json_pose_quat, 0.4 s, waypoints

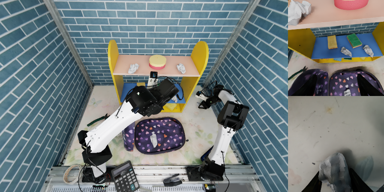R 486 -452 14, 25 24 -94, 69 -72 0, 51. L 311 25 374, 82 3 -58, -3 -100 -9, 78. Camera -57 61 798, 64 -1 -77, -1 -100 1
{"right": {"position": [0.486, -0.452, 0.014], "rotation": [0.066, -0.914, -0.366, -0.163], "gripper": 0.051}, "left": {"position": [0.311, 0.025, 0.374], "rotation": [0.033, -0.887, 0.033, -0.459], "gripper": 0.078}}

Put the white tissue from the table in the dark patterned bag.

{"right": {"position": [0.482, -0.450, 0.014], "rotation": [0.070, -0.915, -0.366, -0.154], "gripper": 0.046}, "left": {"position": [0.366, 0.079, 0.439], "rotation": [-0.051, -0.851, 0.097, -0.513], "gripper": 0.079}}
